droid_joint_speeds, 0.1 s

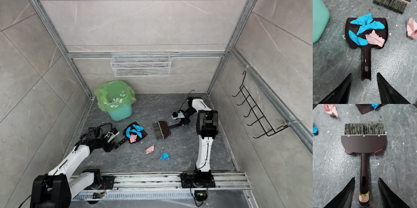R joints -2 129 101 -73 -34 -111, 396 -227 58, -13 57 -81, 97 25 2, 49. L joints 1 61 28 -29 26 41, 234 232 68, 40 -44 -81, -73 -68 1, 56. Camera -121 -51 902, 64 -1 -77, -1 -100 0

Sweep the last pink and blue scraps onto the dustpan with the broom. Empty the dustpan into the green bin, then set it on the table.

[-0.02, -0.02, -0.04, 0.02, -0.01, -0.02, 0.48, -0.01, -0.02, -0.03, 0.03, 0.00, -0.02, 0.43]
